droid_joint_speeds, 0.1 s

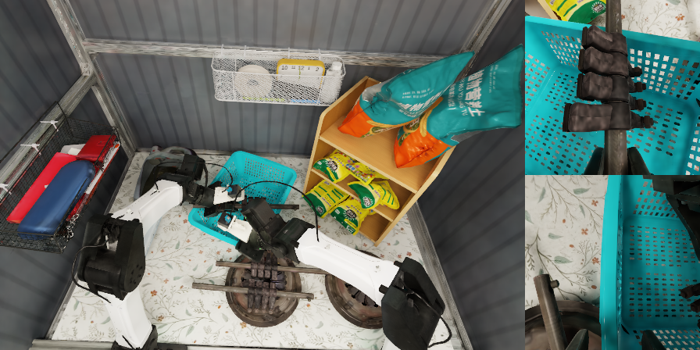R joints 51 105 81 -29 -4 -20, 287 81 141, 29 52 -80, 93 -33 12, 39. L joints -9 109 81 -38 43 75, 406 120 132, 17 -74 -65, -98 -4 -22, 16. Camera -47 17 871, 62 2 -78, 6 -100 2

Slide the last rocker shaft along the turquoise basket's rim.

[0.02, 0.03, 0.02, 0.01, 0.03, 0.02, 0.56, 0.00, 0.00, 0.00, 0.00, -0.01, 0.00, 1.00]
